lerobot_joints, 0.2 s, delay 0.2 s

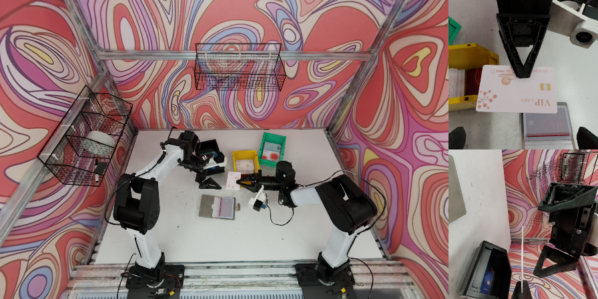R joints 24 105 40 53 -60 -99, 307 -5 142, 10 99 -9, 2 8 100, 1. L joints -17 106 84 -59 53 76, 319 73 165, -12 -79 -60, -99 12 3, 91. Camera -130 61 878, 64 -1 -77, -1 -100 0
{"right_j1.pos": 24.5, "right_j2.pos": 105.5, "right_j3.pos": 40.0, "right_j4.pos": 53.3, "right_j5.pos": -59.8, "right_j6.pos": -99.0, "right_grip.pos": 1, "left_j1.pos": -16.7, "left_j2.pos": 105.6, "left_j3.pos": 84.3, "left_j4.pos": -59.4, "left_j5.pos": 53.1, "left_j6.pos": 76.2, "left_grip.pos": 100}

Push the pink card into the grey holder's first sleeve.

{"right_j1.pos": 24.5, "right_j2.pos": 105.5, "right_j3.pos": 40.0, "right_j4.pos": 53.3, "right_j5.pos": -59.8, "right_j6.pos": -99.0, "right_grip.pos": 0, "left_j1.pos": -18.8, "left_j2.pos": 106.8, "left_j3.pos": 82.7, "left_j4.pos": -53.4, "left_j5.pos": 53.4, "left_j6.pos": 73.8, "left_grip.pos": 100}
